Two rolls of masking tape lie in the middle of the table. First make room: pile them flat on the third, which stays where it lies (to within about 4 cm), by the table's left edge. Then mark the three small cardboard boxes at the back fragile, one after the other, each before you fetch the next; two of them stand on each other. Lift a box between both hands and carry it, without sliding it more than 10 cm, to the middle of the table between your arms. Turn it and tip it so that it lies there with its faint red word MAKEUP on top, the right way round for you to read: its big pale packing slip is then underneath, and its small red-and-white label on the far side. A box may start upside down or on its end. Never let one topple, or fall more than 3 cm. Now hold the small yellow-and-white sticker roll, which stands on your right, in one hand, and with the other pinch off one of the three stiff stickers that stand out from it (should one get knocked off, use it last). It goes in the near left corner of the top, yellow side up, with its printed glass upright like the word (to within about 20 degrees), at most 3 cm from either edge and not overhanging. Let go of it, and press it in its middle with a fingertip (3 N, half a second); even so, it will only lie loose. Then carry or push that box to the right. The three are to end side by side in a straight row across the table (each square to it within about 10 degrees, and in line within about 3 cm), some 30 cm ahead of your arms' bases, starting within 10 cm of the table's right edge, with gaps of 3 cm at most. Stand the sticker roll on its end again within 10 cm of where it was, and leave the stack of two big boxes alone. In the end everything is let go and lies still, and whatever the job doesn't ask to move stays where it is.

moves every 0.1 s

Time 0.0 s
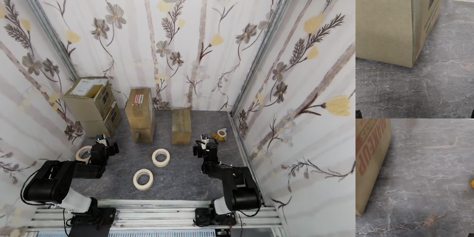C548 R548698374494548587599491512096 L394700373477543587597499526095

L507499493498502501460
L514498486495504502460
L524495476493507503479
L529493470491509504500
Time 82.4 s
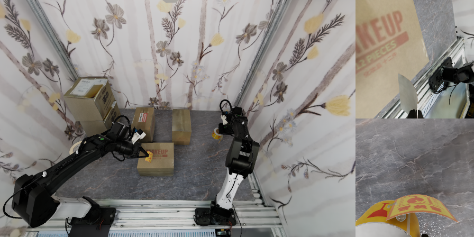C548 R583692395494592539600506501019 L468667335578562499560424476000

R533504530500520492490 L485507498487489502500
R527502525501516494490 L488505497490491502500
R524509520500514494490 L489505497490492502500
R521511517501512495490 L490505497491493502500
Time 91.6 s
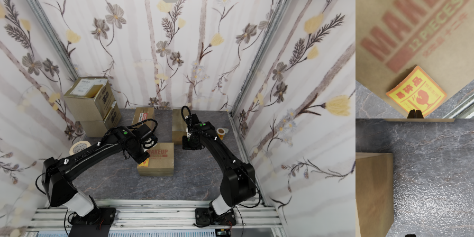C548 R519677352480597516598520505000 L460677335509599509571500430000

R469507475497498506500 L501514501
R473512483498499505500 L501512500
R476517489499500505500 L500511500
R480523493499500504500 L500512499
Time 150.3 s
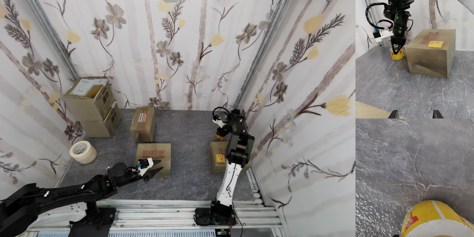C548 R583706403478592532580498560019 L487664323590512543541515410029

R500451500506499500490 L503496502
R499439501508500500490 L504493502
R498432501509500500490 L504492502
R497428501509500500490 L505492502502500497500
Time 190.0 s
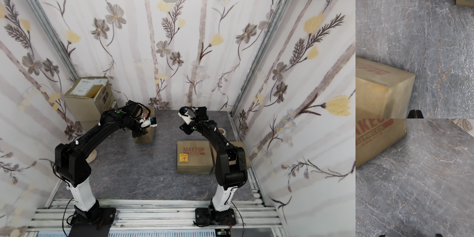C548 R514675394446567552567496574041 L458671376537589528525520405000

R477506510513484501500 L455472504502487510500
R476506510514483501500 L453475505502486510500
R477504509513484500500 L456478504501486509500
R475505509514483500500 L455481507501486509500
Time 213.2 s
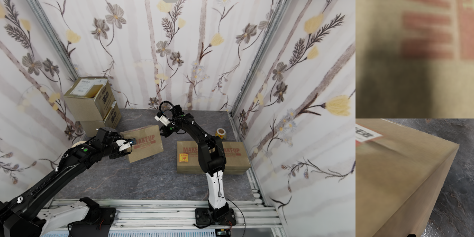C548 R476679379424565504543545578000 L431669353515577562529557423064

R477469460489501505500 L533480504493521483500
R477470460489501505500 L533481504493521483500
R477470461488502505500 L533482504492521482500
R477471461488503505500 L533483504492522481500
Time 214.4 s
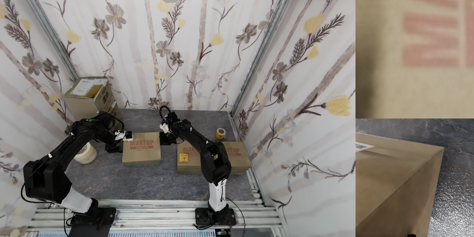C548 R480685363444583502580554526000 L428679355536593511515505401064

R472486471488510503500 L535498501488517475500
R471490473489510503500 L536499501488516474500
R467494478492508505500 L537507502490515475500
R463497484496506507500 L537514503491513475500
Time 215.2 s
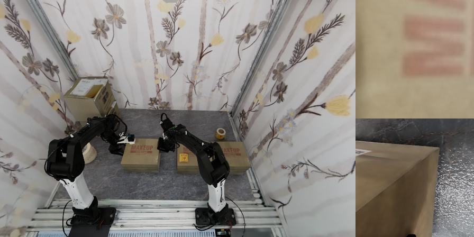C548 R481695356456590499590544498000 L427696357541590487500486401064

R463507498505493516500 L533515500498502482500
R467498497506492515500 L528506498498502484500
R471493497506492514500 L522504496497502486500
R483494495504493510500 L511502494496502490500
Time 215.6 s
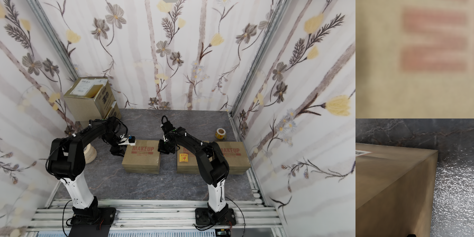C548 R482699356456590499590544498000 L428699357543590488500487401064

R493495494503494507500 L503500492496502493500
R497495493502495505500 L499499491495502495500
R504488495502497503500 L493493493496502497500
R510479497502498501500 L486487493496501499500
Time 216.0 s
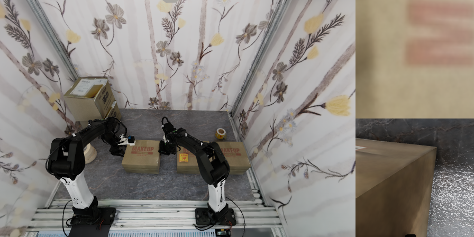C548 R482699354455589497589545500000 L427699358543590488500487401064

R512478500 L486485494496501499500
R512478502503500500500 L489485494496501498500
R511481505504501500500 L494487492496502497500
R510483505504501500500 L496487492495502497500
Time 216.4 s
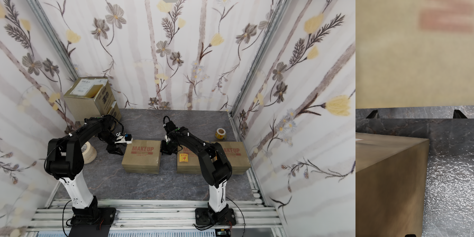C548 R485697354456590496590544499000 L423697359543590490501488401064

R507484505505501500500 L498489492495502497500
R505484505505501501500 L500491492495502497500
R503485505505500501500 L501495489495502497500
R503486505505500501500 L501496489494502497500
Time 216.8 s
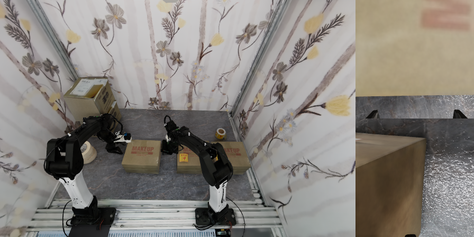C548 R486696354456590496590544498000 L422695360543590490501489401064

R503487505505500501500 L501496490495502497500
R502487505505500501500 L501496490495502497500
R502488505504500500500 L502497491495501497500
R501492504503500500500 L502497493496501497500
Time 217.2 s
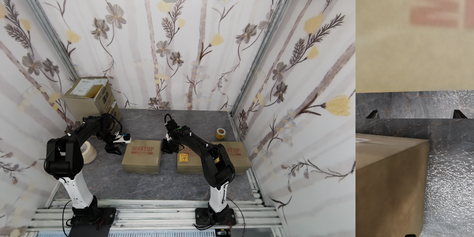C548 R486693354454589498589546500000 L422695358543589487500486401064

R502498503 L503498495497500497500
R502502501 L502498498
R502502501 L502499500
R501502500
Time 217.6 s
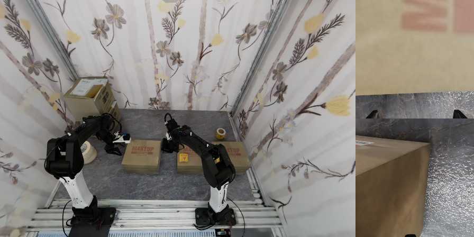C548 R486693355455589499589545500000 L422694357545588485499484401064

R501502500
hold
hold
hold
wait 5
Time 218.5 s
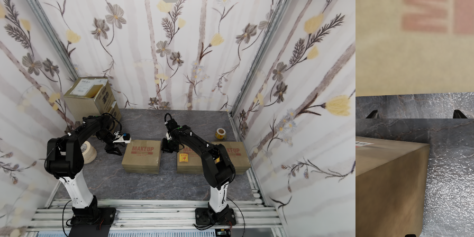C548 R487693355455589499589545500000 L423694357545588485499484401064

R505493499501500500540 L500495498501500500466
R509485500502501501540 L499490495501500500466
R515472502506502503525 L498486493503499497482
R518462502509502505500 L496482491504499495500
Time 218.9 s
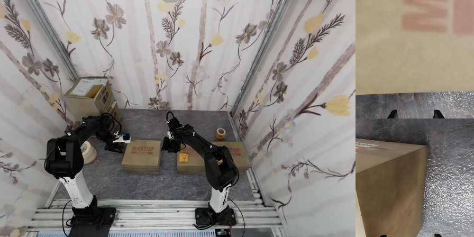C548 R489688356453588504588547501039 L422694357546588486500484401031

R514470500507501504500 L497482491504499495500
R513470501507501505500 L498482489505500494500
R513471501508501505500 L499484488505500493500
R515469501508502506500 L499484488505500492500
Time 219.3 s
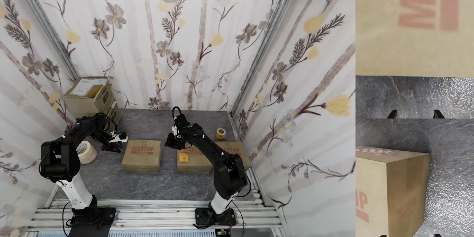C548 R495677357449585514586551503039 L420690356551585491502488401031

R517462502511502508500 L498482489506500491500
R517460504512502509500 L499481490507500490500
R517462505512501509500 L499482488507500489500
R521469511512501508500 L501480488508500489500
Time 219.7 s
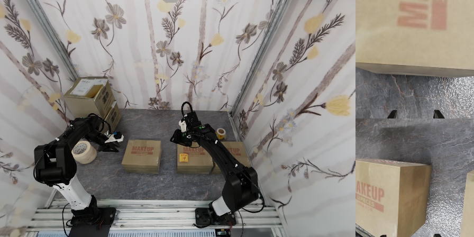C548 R503665358445579528583556506039 L418686355559581496504493400031

R525476514512501508500 L504479487508499488500
R527483516511500507500 L506479488508499489500
R528493517510500505500 L509478487508499489500
R527501519509498504500 L511477488509498489500
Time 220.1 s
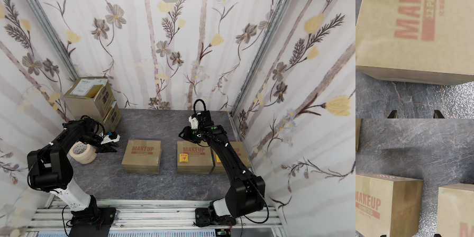C548 R514661363444574538581558507039 L419682352567574503506498400031

R527507519508498503500 L513477488509498489500
R527510520507497501500 L515475488509497489500
R526513521507497500500 L518475489509496489500
R525517522505496499500 L519475488508495489500
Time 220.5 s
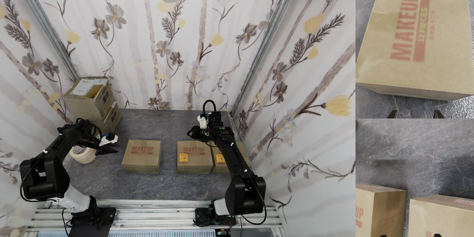C548 R526664368446572544582557508039 L423676349573567510510505401031

R527522522503495497500 L523475488508495489500
R529523522502495496500 L526476489507495488500
R529519522503494496500 L528477489507495488500
R530514522504494494500 L530478490506495488500
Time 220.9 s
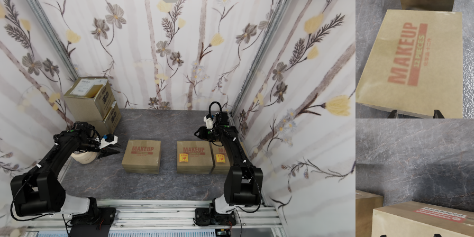C548 R538672373450575544585551509039 L429670345579559518516510402031

R530511523504493493500 L530479491507494488500
R530511522503493493500 L530480493507494488500
R533514522501492491500 L530481495507494487500
R535516520500493490500 L531481497507495487500
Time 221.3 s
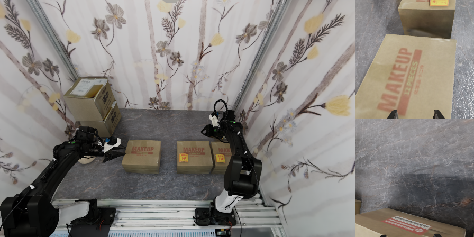C548 R550674380455577545589544514039 L438666341583550525522512403031

R536517520500493489500 L530481498507495487500
R537517518499493488500 L531481499507495487500
R538517518498492487500 L530480500508494487500
R538518518498492487500 L530481501508494488500
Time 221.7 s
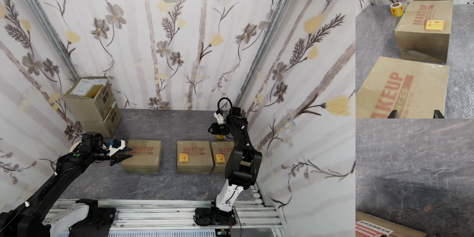C548 R562677386463582544593532519039 L448664337588539527525511404031

R538519517497493486500 L527481503509492488500
R539520516497493486500 L525481505509491489500
R538520516497493487500 L523481505510491489500
R540520517497493487500 L523479506510491489500
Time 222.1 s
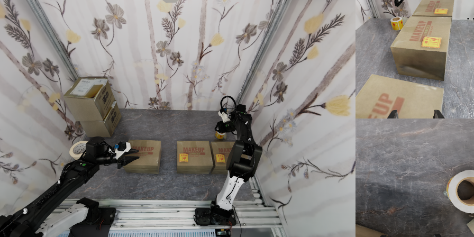C548 R575680392473586542595518524039 L457663335590531530529510405031

R539521516496493487500 L522479506511491488500
R533520513496494489500 L518479506510491489500
R528519510496495490500 L514479506510491489500
R523518508496496492500 L511478506510491490500
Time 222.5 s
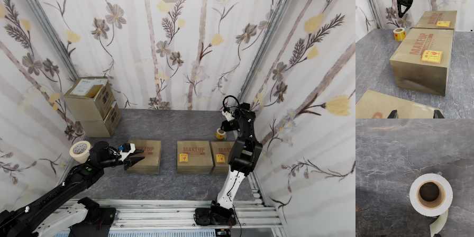C548 R586683397482589541596506529039 L464662335591524534533511406031

R520516508497496493500 L510480505509492491500
R518516508497497495500 L508482504508493492500
R511515505496498497500 L504485505508493493500
R509515505496498498500 L503488504507494494500
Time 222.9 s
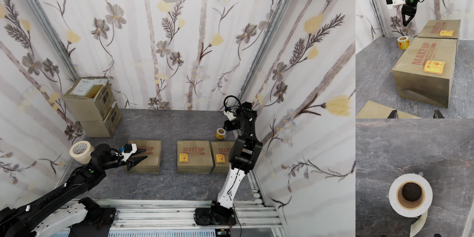C548 R591684399487591540595500531039 L467660335591519538536512407031

R508514504496499499500 L503489503506494494500
R509515504497499499500 L505488502506495494500
R510515504497499499500 L505488502506495494500
R509515504497499499500 L504489502506495494500
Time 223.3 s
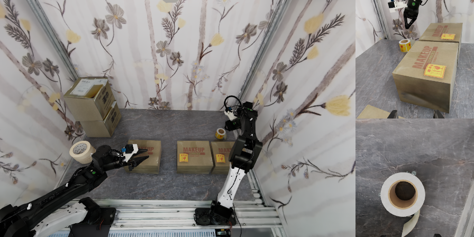C548 R593684399489591540594497533039 L469659334591517539537512408031

R509515506497499499500 L504489502506495494500
R506515505497499500500 L502489502506496495500
R504514503496500500500 L500488502505496495500
R502514501496500501500 L499489502505496496500
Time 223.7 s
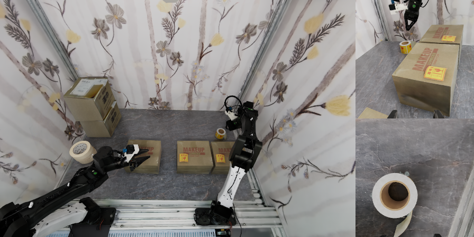C548 R595685400490591540594495533039 L470659335590515540538512408031

R501513501497500501500 L499489502505497496500
R500514501497500502500 L499489501505497496500
R500514502497500502500 L499489501505497496500
R500512502497500502500 L499490500505498496500
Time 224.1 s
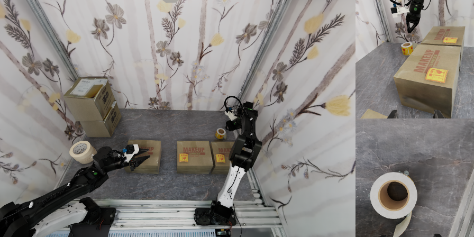C548 R595687401490592538594496534039 L470658335590514541540513409031

R500508501 L499492500504498497500
L499492500503499498500
R499497500 L499495500
R500496501
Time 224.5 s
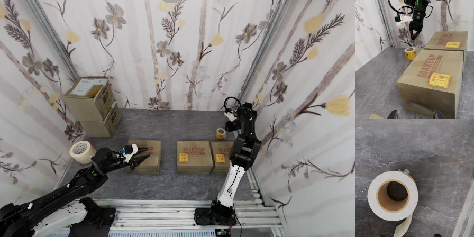C548 R596689401489593536594498534039 L470656335590510543541515410031

R499497501
R499498500
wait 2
R498507503
R497514506500501500500
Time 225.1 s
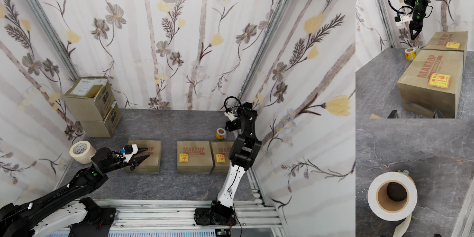C548 R596688401489592537594497534039 L470656335590510543541515410031

R495525510
R495534512500502501500
R495532511
R494530512
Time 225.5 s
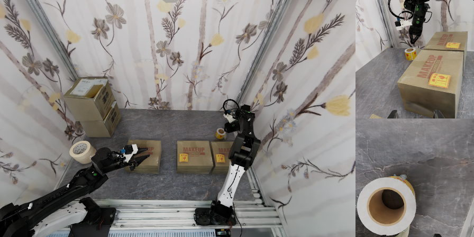C548 R596695403489592537595498532039 L470656335590510543541515410031

R495525513
R495523512
R495520509
R495519506
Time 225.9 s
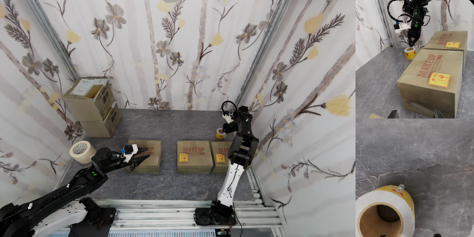C548 R595699405489592538595498532039 L470657335590511543541515410031

R495518506
R495518506
R495519505
R494519504
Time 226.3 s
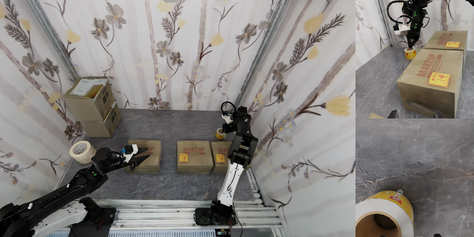C548 R595702407489592538595497532039 L470657335590511543541515410031

R494519504
R495517504
R496515503
R496513502
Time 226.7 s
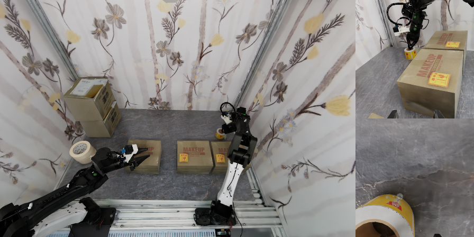C548 R595704407489592538595498532039 L470657335590511543541515410031

R496511501
R496510501
R497510501
R498508500
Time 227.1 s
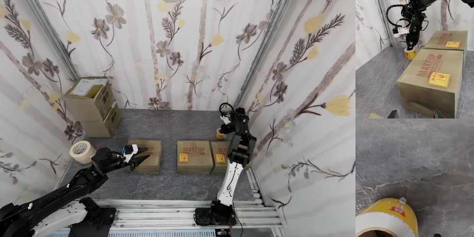C548 R593706408489592538595498532039 L470657335590511543541515410031

R500504500
R502500499
R502499500
hold
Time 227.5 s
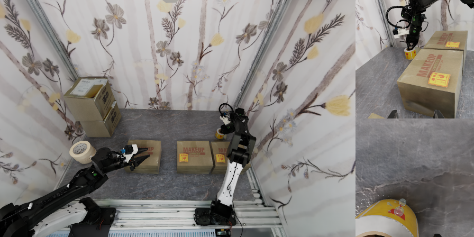C548 R593707408489592537595498532039 L470657335590511543541515410031

hold
R501499499500500499460
R501499499500500499460
R501499499500500499482
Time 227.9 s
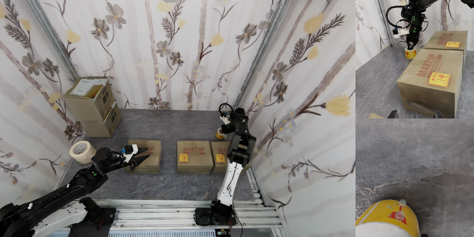C548 R593706408489592538595498532019 L470657335590511543541515410031

R501500499500500500482
R500500499500500500482
R500491499501500500490 L501499500
R500481499502500500490 L502499501
R500466499504500500490 L503499501
R500451499507500500490 L503499502
R500448499507500500490 L504499502
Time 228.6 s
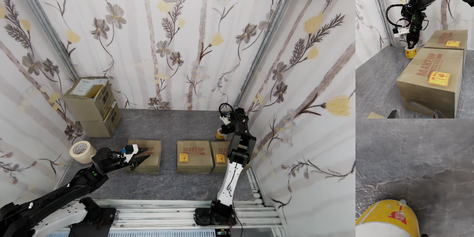C548 R593705407489593536595499532019 L470657335590511543541514410031

R498435501510500500490 L504498502
R496426503512500500490 L505496501
R495421503512501501490 L505495501
R486422499511503504490 L505494501
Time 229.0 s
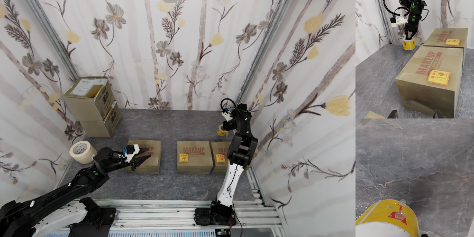C548 R593693407491591541595496531019 L471658335590513543541514410031

R477426495509504507490 L505494502
R470432490507505510490 L505493502502500498500
R460440488504506513490 L505493502502500498500
R453447487503507515490 L505493502502500498500
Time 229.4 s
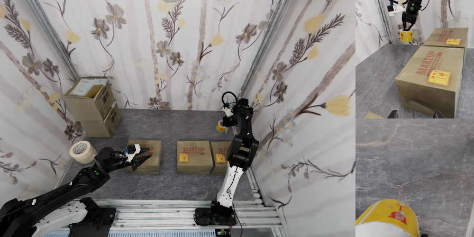C548 R587681405488589543597501524019 L472659336590513543541514410031

R450452485501509516490 L506493502502500498500
R449457483501510516490 L506493502502500498500
R449462480499511517490 L506492502502500498500
R450466479498511517490 L505492503502500498500
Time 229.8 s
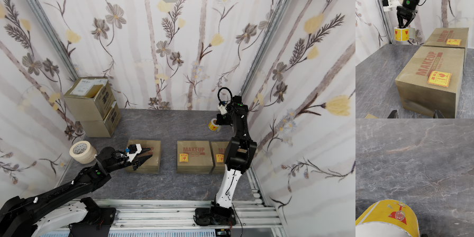C548 R572674400482589541598513515019 L473659336589513543541514410031

R465470486500509513490 L504492502502500498500
R465471485501509512490 L505493502
R463471483501510512490 L505494502
R456469480501511513490 L506494502
